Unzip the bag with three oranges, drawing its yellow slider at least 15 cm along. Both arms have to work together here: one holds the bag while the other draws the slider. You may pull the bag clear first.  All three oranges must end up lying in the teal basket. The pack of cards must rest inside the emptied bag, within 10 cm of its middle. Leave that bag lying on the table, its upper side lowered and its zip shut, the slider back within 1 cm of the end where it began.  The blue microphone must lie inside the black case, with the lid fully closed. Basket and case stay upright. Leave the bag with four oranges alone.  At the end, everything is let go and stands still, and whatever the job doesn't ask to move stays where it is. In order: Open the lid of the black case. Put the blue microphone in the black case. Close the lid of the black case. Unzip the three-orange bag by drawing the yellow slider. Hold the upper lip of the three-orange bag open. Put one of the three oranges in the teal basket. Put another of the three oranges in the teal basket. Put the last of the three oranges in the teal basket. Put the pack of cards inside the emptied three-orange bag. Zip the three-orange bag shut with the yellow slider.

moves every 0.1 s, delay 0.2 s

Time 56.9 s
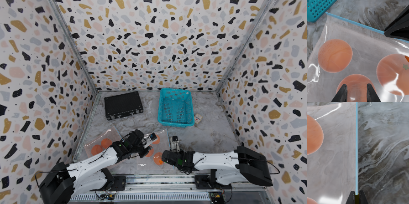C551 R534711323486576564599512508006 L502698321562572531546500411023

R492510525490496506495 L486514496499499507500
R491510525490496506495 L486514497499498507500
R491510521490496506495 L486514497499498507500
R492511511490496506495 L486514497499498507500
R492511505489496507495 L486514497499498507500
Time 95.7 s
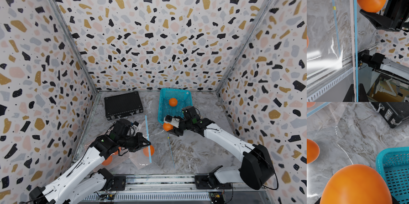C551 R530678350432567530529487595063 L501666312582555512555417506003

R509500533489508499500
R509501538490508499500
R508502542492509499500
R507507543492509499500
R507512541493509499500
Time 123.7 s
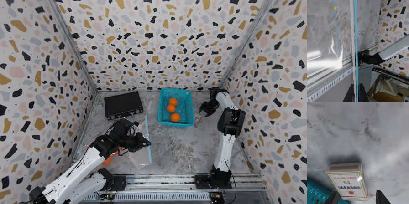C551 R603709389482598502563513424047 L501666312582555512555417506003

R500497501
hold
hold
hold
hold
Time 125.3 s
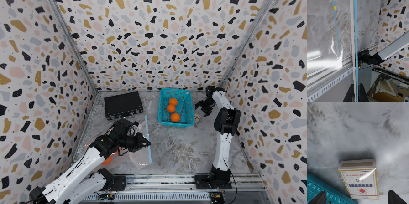C551 R597709392482598500564512425076 L501666312582555512555417506003

R497534496494502502500
R497534495494502502500
R497531495494502502500
R497528496495502502500
R497526496495502502500
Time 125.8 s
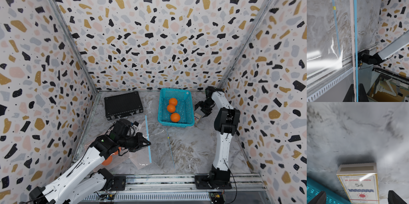C551 R597712392482598500564512424076 L501666312582555512555417506003

R497525495494502502500
R497524495494502502500
R497524495494502502500
R497520495495502502500
R498513496497501502500
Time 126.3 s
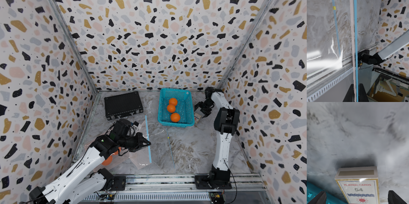C551 R597715392482598499564511424076 L501666312582555512555417506003

R498504498
hold
hold
hold
hold
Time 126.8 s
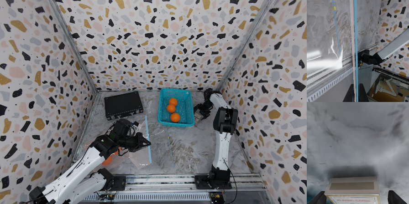C551 R596718391480598496563510423076 L501666312582555512555417506003

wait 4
R501498500
R501498500
R501498500500500500470
R501498500500500500470
R501498500500500500483
R501498500500501499484
R501498500500501499484
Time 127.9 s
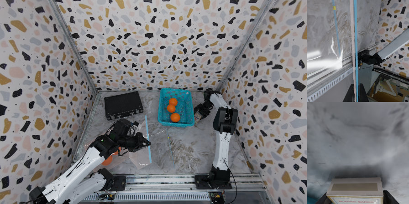C551 R596718391480598496563510423062 L501666312582555512555417506003

R501498500500500499485
R505489499
R510480497
R513472497
R516466497
R514473497
R509481496
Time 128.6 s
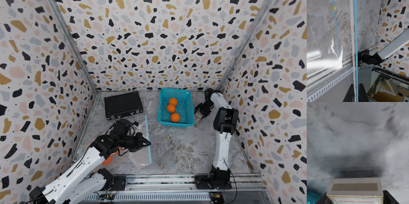C551 R598714390479598496562510422062 L501666312582555512555417506003

R504488496
R501489498
R501489500
R502489501
R502489501
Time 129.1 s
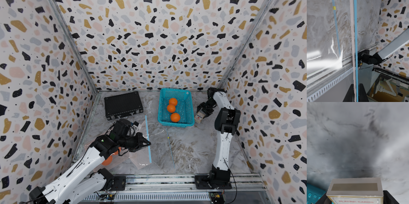C551 R600712389479598494562508422062 L501666312582555512555417506003

R502490502
R501491502
R501494502
R501499501
hold
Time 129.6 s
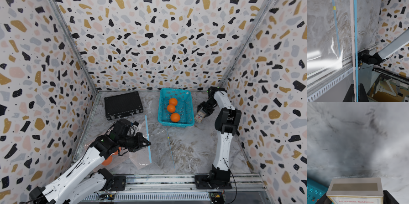C551 R600709389480598496563510423062 L501666312582555512555417506003

R500503500
R500503500
R501503500
R500503500
R500502500
R500502500
R500502500
R500502500
R503499486500502500490
R507496472501503499490
R509491460502503499490
R508486477505502498490
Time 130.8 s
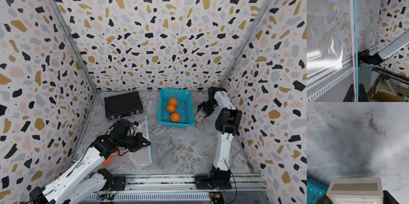C551 R600710384479598493563508422062 L501666312582555512555417506003

R505485482508502497490
R501490478507501497490
R498494463503502498490
R499493475503502498490
R497491478505502498490
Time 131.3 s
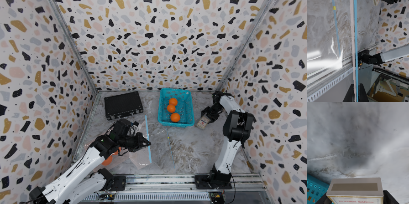C551 R602705370481598496561508421062 L501666312582555512555417506003

R492493475505502498490
R488494464503503498490
R490494475502503498490
R486493479503503498490
R480496477502503498490
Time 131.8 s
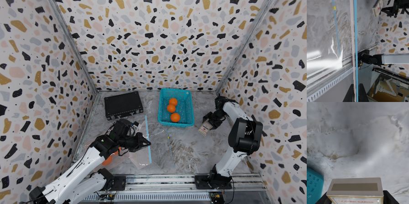C551 R600700357483599500559510420062 L501666312582555512555417506003

R474497467501503499490
R481496476501503499490
R479496480502503499490
R475498479501503499490
R467499471500503499490
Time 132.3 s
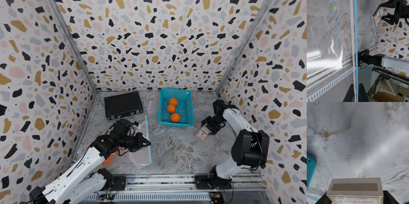C551 R593696348485599504558512419062 L501666312582555512555417506003

R476499479500503499490
R476499482500504499490
R472501481499505499490
R465502476499504499490
R473501482499504499490
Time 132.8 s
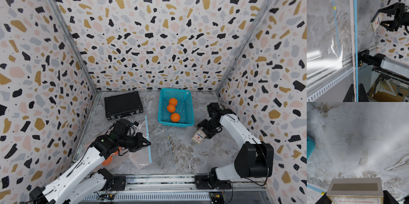C551 R582694339486599505558512420062 L501666312582555512555417506003

R474501485500505499490
R471503485499506499490
R463504482499505499490
R472503488499505499490
R473504491500506499490
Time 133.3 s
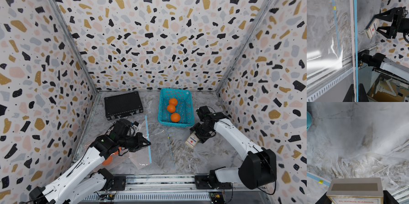C551 R567692332487599505560513421062 L501666312582555512555417506003

R469505492500506499490
R461504491501504499490
R470504495501504500490
R469505500501505500490
R464504503501505500490
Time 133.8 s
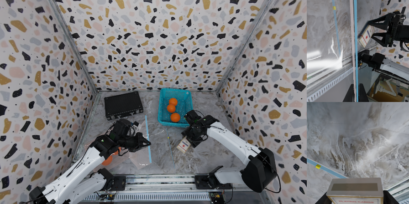C551 R555693325488599504561511421062 L501666312582555512555417506003

R454504503502504500490
R464504504502504501490
R466505505502504501490
R463507506502504501490
R455509505502502501490
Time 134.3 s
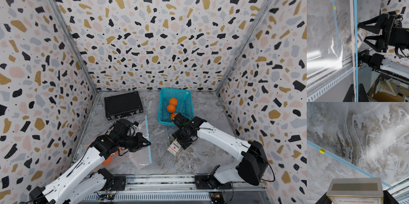C551 R542694324487599504559511420062 L501666312582555512555417506003

R464508503
R465510506502502502490
R462512508502502502490
R460514507501501502490
R458521507501499503490
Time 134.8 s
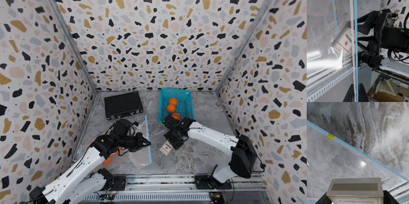C551 R529696325487599504560511420062 L501666312582555512555417506003

R460525508500498504490
R469520507501499504490
R475524505500498504490
R480527503500498505490
R485531501500498504490
